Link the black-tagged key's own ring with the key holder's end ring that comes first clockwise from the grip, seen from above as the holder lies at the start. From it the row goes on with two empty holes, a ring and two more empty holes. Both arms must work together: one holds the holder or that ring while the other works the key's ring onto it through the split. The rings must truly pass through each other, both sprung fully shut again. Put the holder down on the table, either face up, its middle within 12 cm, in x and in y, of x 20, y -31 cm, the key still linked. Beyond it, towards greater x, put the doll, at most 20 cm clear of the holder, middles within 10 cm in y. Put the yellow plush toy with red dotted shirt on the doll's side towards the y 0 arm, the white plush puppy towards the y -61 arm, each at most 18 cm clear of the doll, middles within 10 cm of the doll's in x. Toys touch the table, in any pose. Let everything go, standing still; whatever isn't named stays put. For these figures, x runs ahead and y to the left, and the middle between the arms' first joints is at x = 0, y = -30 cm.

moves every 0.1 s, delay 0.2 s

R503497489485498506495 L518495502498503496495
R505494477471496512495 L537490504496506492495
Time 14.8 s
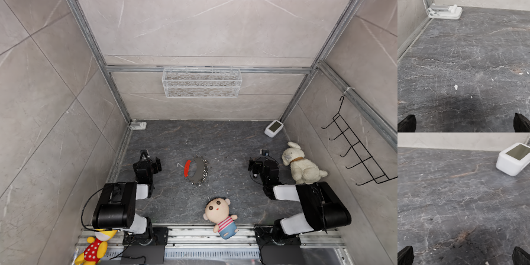C551 R588703371509542590600494493094 L426706370477547585597504524094

R505488469461496520489 L551484505495508488489
R502494461454497526489 L554478506495507487489
R497519448446497532489 L552485502492506487489
R493532439443499536489 L552493498489505487489
R491535438447502541489 L552500497488504488489
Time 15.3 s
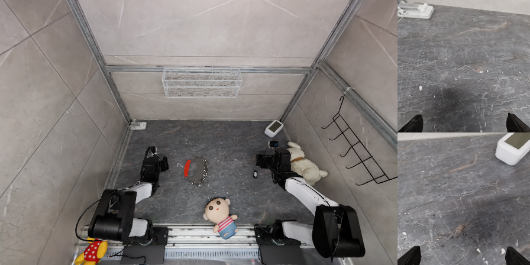C551 R594694366495573568599514492075 L448700372496553584599492509075

R488531441452505545489 L552502497488504488489
R486526446460509548489 L551506498488504489489
R485519452466512549489 L551511499488503490489
R484513459473516550489 L552513497488503491489
R485508466478519550489 L554512496488503491489
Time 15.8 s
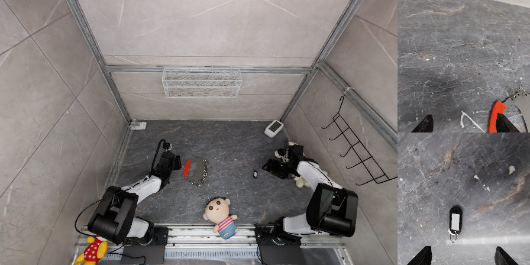C551 R596707349462588529581547466056 L468701371511563577598481502057

R485499479487514537489 L535506498492501493489
R484493487493507524489 L517501501495499495489
R483489493497501514489 L504499501497498497489
R486490495499500510489 L500498503499498499489
R489493495498499508489 L501496504500498499489
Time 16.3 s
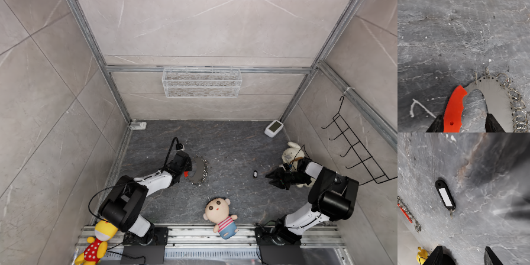C551 R596711342436573525552564444036 L482705368519570569597474499036

R490494495498499507489 L501496505500499499491
R492495495498499505489 L501496504500499499495
R495497497499500503491 L500498503
R497498499500500501495
hold
